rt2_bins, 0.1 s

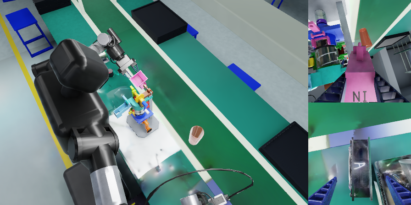R 295 -603 143, 49 -9 -86, -18 -98 -1, 83. L 363 167 286, 22 -78 -59, 97 10 23, 43. Camera 26 -536 1228, 29 45 -84, 83 -55 0

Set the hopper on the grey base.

0 128 128 128 128 128 128 50 119 127 122 123 134 126 186
